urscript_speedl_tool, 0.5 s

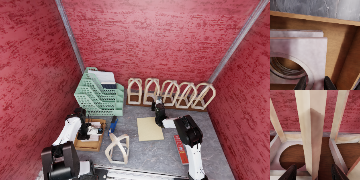R 220 797 622, 5 23 97, 100 -1 -5, 50. L -301 798 310, 1 100 1, 6 0 -100, 25. Camera 872, 2 72 69, 100 -3 0

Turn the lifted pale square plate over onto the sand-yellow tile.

speedl(in_tool([0.030, -0.014, -0.081, 0.37, 0.03, -0.07]), a=5) # right
rq_move(109) # right
speedl(in_tool([0.102, -0.036, -0.053, 0.01, 0.45, 0.01]), a=5) # left
rq_move(255) # left
